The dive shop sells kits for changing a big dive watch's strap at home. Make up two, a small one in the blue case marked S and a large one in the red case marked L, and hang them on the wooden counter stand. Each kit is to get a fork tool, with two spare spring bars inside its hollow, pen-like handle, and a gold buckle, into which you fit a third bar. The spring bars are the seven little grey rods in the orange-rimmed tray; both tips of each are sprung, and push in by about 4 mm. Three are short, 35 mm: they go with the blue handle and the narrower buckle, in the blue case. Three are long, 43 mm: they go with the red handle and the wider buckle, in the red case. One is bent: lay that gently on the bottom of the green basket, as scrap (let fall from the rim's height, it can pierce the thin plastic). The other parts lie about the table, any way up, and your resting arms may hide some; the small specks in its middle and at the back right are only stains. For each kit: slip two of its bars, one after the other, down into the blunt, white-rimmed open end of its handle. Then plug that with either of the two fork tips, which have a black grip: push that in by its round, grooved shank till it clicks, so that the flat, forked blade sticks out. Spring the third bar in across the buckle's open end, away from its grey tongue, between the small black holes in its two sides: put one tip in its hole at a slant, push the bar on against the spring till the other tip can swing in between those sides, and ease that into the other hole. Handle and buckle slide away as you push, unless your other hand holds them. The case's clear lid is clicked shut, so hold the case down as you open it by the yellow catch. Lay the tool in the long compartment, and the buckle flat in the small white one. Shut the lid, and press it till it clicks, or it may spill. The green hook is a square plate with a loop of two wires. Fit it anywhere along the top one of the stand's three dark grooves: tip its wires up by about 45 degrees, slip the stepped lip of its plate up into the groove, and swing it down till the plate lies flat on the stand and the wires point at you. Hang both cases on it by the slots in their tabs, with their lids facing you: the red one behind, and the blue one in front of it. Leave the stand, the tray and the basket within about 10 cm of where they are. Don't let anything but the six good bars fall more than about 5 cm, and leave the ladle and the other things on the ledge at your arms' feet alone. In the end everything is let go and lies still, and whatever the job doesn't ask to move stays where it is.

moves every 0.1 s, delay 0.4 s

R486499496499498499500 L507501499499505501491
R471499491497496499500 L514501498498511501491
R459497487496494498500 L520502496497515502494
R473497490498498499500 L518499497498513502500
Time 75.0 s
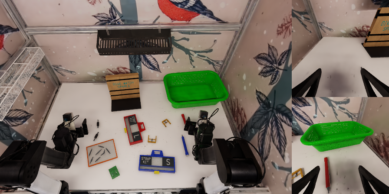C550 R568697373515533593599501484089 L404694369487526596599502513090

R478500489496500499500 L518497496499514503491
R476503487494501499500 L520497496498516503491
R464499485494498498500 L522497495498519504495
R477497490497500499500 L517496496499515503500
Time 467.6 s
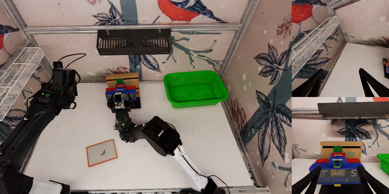C550 R462676401492485599600499508082 L399636378440543568580535548083

R501505469484504501493
R498508467482504500487
R496514466480504500487
R494518461476504499481
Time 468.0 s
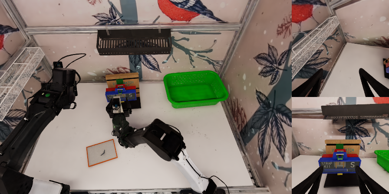C550 R461676391492496600600501508067 L399636378440543568580535548083

R491514457474504499487
R491510457474505500481
R495510457473506499487
R499516455472506498487
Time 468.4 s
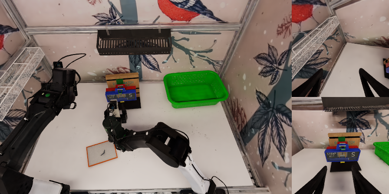C550 R458679381493514599600502507049 L399636378440543568580535548083

R499522453471506496493
R499532452471505494500
R499544451471505492500
R506546459476504490500
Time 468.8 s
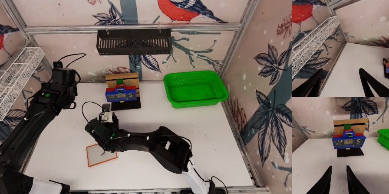C550 R450679370492537593600508505028 L399636378440543568580535548083

R507545460479504490500
R505540461481504491500
R500535460482503493500
R499536460484502494500
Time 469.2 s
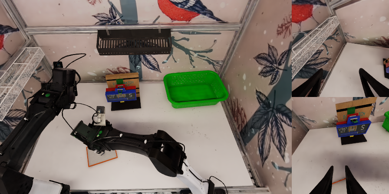C550 R444685358492559581599511501024 L399636378440543568580535548083

R503535464487502493500
R505531470490503493500
R505526476492503494500
R505521480494502494500
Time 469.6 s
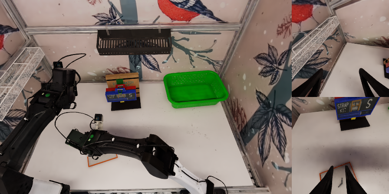C550 R441694348495572569600509498024 L399636378440543568580535548083

R507515485496502494500
R508514489498501494500
R509514492499501494500
R509516493500501494500
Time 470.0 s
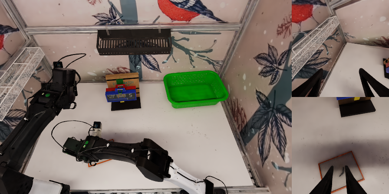C550 R440702341496578562600507496024 L399636378440543568580535548083

R510519494500501494500
R510521493500501494500
R510523493500500493500
R510519493500500493500
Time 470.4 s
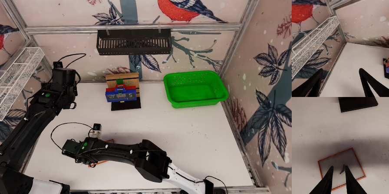C550 R439703339496579561600508496024 L399636378440543568580535548083

R509517494500500493500
R510515494500500493500
R510514494500500493500
R511513494500500493500
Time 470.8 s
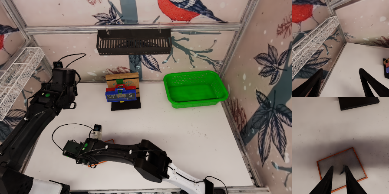C550 R439705339496579561600509495024 L399636378440543568580535548083

R511512493500500493500
R510511494500500493500
R508507496501501495500
R507503499501501496500
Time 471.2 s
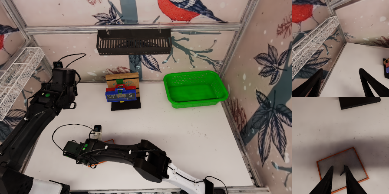C550 R439706339496579561600508495024 L399636378440543568580535548083

R505499502
R504497503
R502497503
R501497503
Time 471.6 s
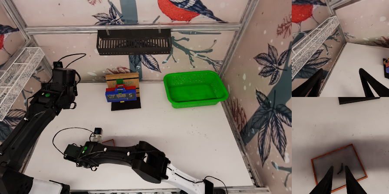C550 R441710337500580560600503496024 L399636378440543568580535548083

R500498502
R499498502
R499498501
hold
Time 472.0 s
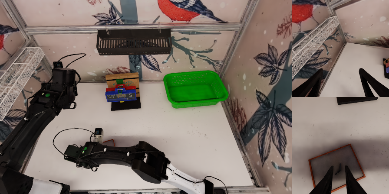C550 R442709337501580561600502495024 L399636378440543568580535548083

R499499501
R499498501
R499499501
R499499501
hold
R499499501
R499499501
hold
R499499500
R499505499
R499511499500501502500
R500515498
R502517498
R501514498
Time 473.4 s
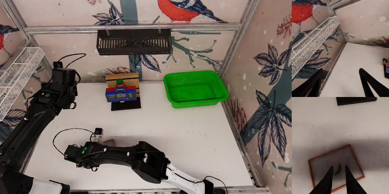C550 R442709337501579561600502495024 L399636378440543568580535548083

R500513498
R501515498
R502517498
R502519498
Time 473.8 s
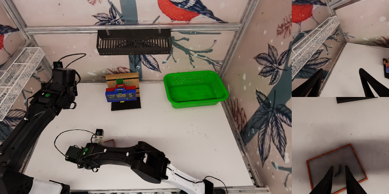C550 R442712337501579561600504494024 L399636378440543568580535548083

R502516498
R503513498
R503510498
R503509498
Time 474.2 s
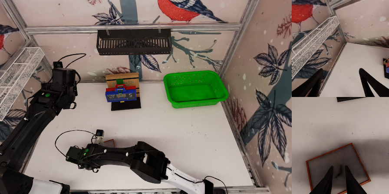C550 R441714337500579561600505494024 L399636378440543568580535548083

R503508498
R503508498
R503508498
R502506498
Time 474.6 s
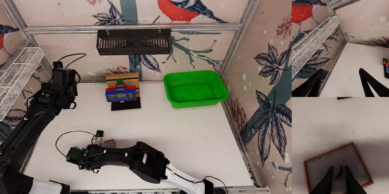C550 R441715337500579561600505494024 L399636378440543568580535548083

R501504498
hold
hold
hold
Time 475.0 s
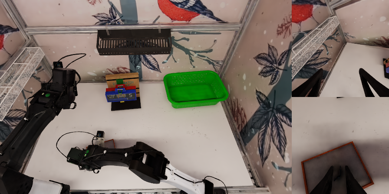C550 R442717337501579561600503494024 L399636378440543568580535548083

R500500499500500500476
R500500499500500500476
R500500499500500500492
hold
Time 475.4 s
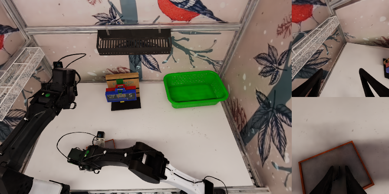C550 R442717337501579561600503494024 L399636378440543568580535548083

hold
hold
R500492499
R500485499
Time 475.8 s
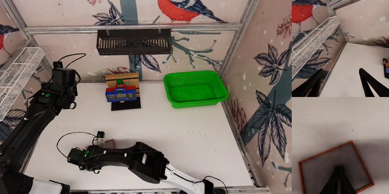C550 R442717337501579561600503494003 L399636378440543568580535548083

R500477499
R499470499
R497471500
R496475501
R498480501
R497481501
R496481501501500504498
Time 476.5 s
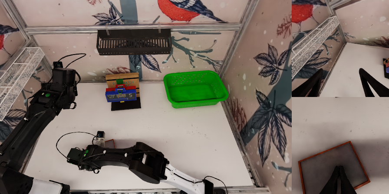C550 R442715337503580561600501494003 L399636378440543568580535548083

R495481501501500504498
R495482501501500504498
R495482501501500504498
R497486501501500503498
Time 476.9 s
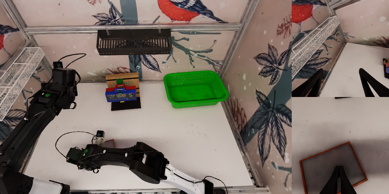C550 R443715337504580560600500494003 L399636378440543568580535548083

R499491500
R500498500
R501502500
R501503500
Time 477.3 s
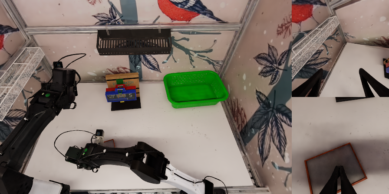C550 R442711337501579561600503494003 L399636378440543568580535548083

R501503500
R501503500
R501503500
R501503500
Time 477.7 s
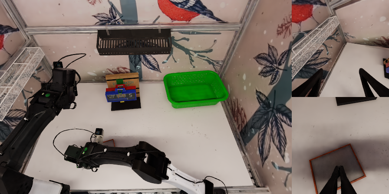C550 R442709337501579561600504494003 L399636378440543568580535548083

R500503500
R501503500
R500503500
R500503500
R501503500
R500503500
R501503500
R500503500
R511498510497502502498
R521493519494503504498
R530487528492505506498
R520481526493504509498
R516475527493503511498
R517479523492502511498
R522483522490501510498
R516486516492500509498
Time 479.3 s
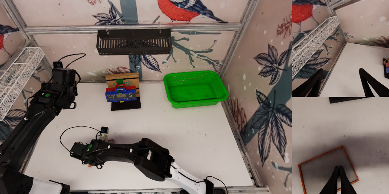C550 R450709343504582558599504488003 L399636378440543568580535548083

R517484520493500509498
R519483521493500510498
R523482523492500510498
R515484516493499509498
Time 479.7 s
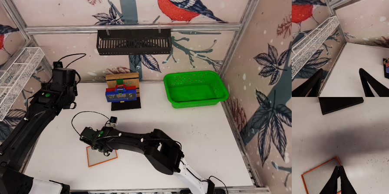C550 R457704350501585553598510483003 L399636378440543568580535548083

R517482520494499509498
R519484520494498509498
R524483522494498509498
R517484517495498508498
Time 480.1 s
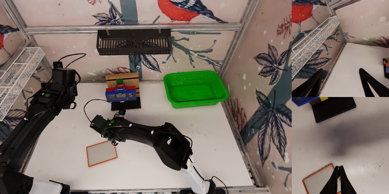C550 R465700358498587549596514478003 L399636378440543568580535548083

R518482519496498508498
R520483519496498508498
R524481522496498509498
R519483516497498508498
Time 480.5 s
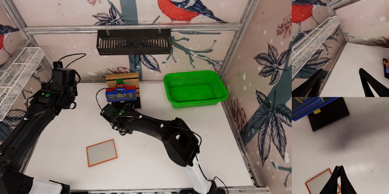C550 R473696365496589545595518474003 L399636378440543568580535548083

R522483518497498507498
R522484517497497506498
R525484520496497507498
R519483516498497507498
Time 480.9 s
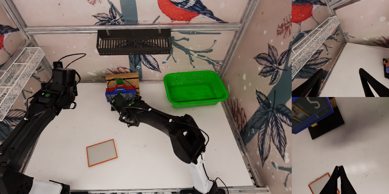C550 R481692373493590543593521471003 L399636378440543568580535548083

R520478520499497507498
R519474522501497507498
R523472525501497508498
R517476520501497507498
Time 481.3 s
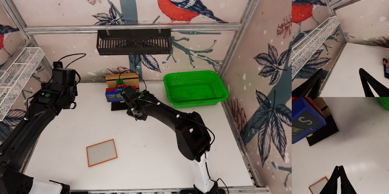C550 R490692378493592540592521468003 L399636378440543568580535548083

R521479521501497506498
R521479522501496505498
R524479525501496505498
R517483520501496505498
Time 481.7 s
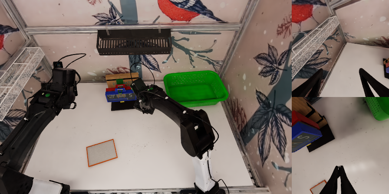C550 R499688386492592539591523465003 L399636378440543568580535548083

R521491522500497504498
R522497522499496503498
R526497527500496502498
R518498522500496502498
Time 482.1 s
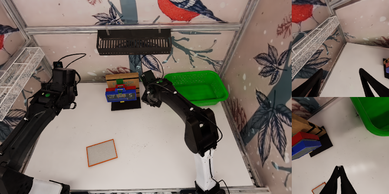C550 R507682393491590542590526465003 L399636378440543568580535548083

R522499523500496502498
R522500524500496501498
R527499529501496501498
R520500523501496502498
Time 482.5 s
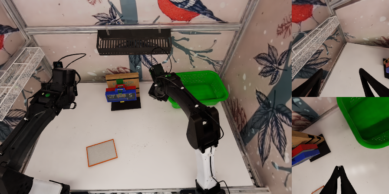C550 R516680400492590542590525464003 L399636378440543568580535548083

R523502523501496501498
R523504524502495500498
R528504530503496499498
R519505524502495500498
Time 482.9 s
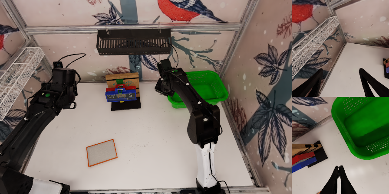C550 R525680407495590543590523463003 L399636378440543568580535548083

R523506526503496500498
R525508527504496498498
R529510531505496497498
R522508527504496498498
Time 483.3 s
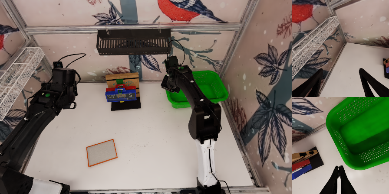C550 R534681414497589545591521463003 L399636378440543568580535548083

R524510529506496497498
R525511531507496496498
R529515535508496495498
R523511531508497496498
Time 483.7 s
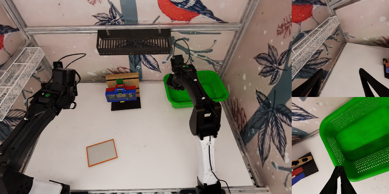C550 R542684420501589545592517464003 L399636378440543568580535548083

R524515531509497495498
R523516532510496495498
R526522535510496493498
R520524528507496495498
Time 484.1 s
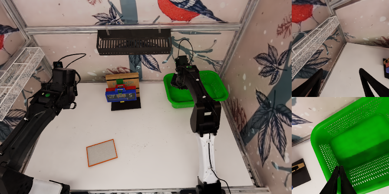C550 R550690426505588547593513465003 L399636378440543568580535548083

R521531526506497494498
R520531526507496494498
R521532529509496493498
R518527525508497495498
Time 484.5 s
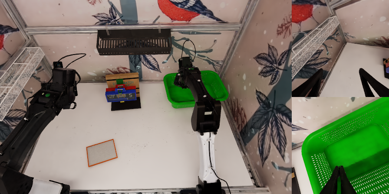C550 R556694433510585552594509467003 L399636378440543568580535548083

R517525522508497495498
R514520521508497496498
R512518521508497496498
R511519519507497497498
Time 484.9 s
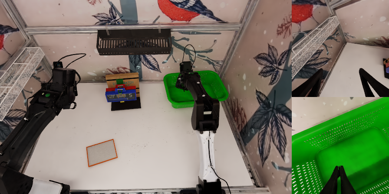C550 R561704437515582555595503469003 L399636378440543568580535548083

R511519515506497498498
R510515513505498498498
R508513511505498499498
R506512511504498500498
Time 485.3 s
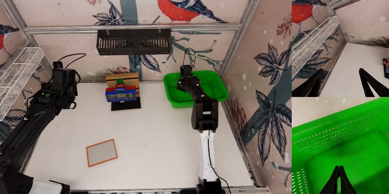C550 R563709441518579558595500470003 L399636378440543568580535548083

R505513509504498501498
R505514508503498501498
R505514507503498501498
R505511507503498501498
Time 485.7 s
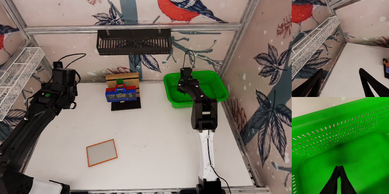C550 R565712442520578560596498471003 L399636378440543568580535548083

R505510506503498501498
R505508506503498501498
R505507506503498501498
R505506506502499501498
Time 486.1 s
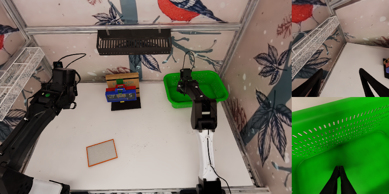C550 R565714442520577560596498471003 L399636378440543568580535548083

R505505506503499501498
R504505505
R502503504
R498502503
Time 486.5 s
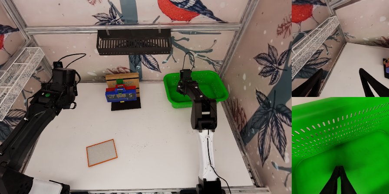C550 R565714443520577561596498471003 L399636378440543568580535548083

R496501502
R497501500
R497502499
R498502499
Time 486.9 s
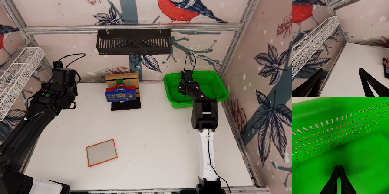C550 R567715444520576562596499471003 L399636378440543568580535548083

hold
hold
hold
R501502500
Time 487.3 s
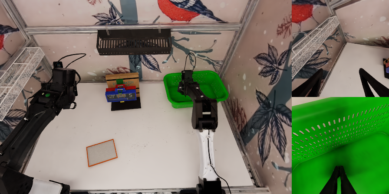C550 R566716444518576563596500472003 L399636378440543568580535548083

R500503500
R500505500
R500505500
R501503500
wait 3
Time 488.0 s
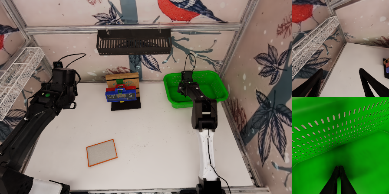C550 R566717444518576562596500472003 L399636378440543568580535548083

R500500500500500500522
R500500500500500500522
R500500500500500500516
hold
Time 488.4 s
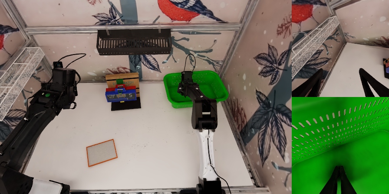C550 R566718444518576562596500472003 L399636378440543568580535548083

hold
hold
R500489499
R499478497
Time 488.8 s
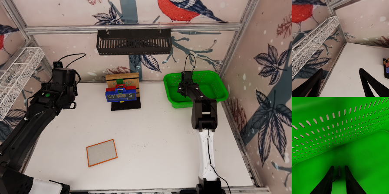C550 R566718444518576562596500472023 L399636378440543568580535548083

R498464493
R497450489
R496434484
R496420482
R493417478503500500500
R490422474
R486435464
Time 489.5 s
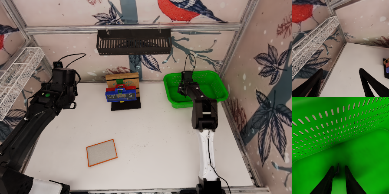C550 R566714441519578560596499472023 L399636378440543568580535548083

R484445457
R484449452
R485447453
R491455468503502500500
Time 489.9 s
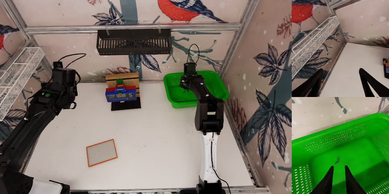C550 R565694436518576562596500473023 L399636378440543568580535548083

R496466481503503500500
R500479491503503499500
R501488493
R500487493
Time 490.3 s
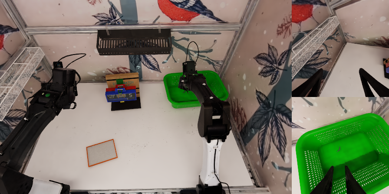C550 R560683423517578561597500474023 L399636378440543568580535548083

R499484495
R499484496
R499485497
R500489498
